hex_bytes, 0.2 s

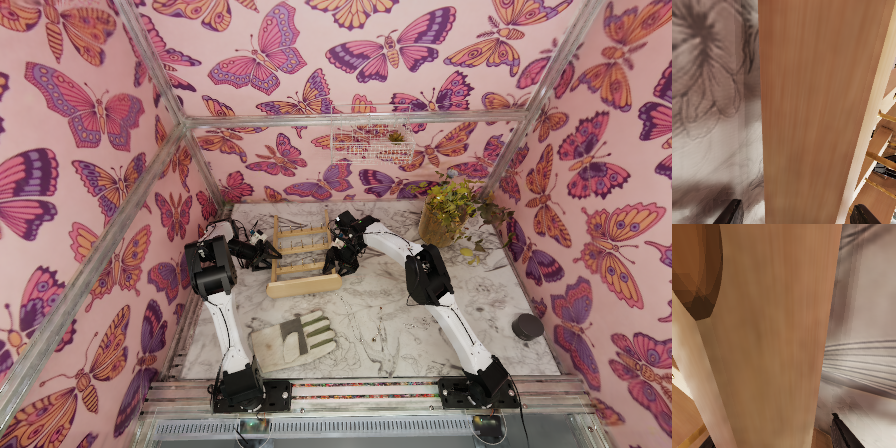R -32 866 492, -55 79 -27, 81 58 3, 56. L -243 865 541, 76 64 3, 63 -76 19, 60. Camera 904, -2 77 64, 100 2 0

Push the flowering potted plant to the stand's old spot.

7E77DB6F97E97F58136067EF8247397D28B58C8562
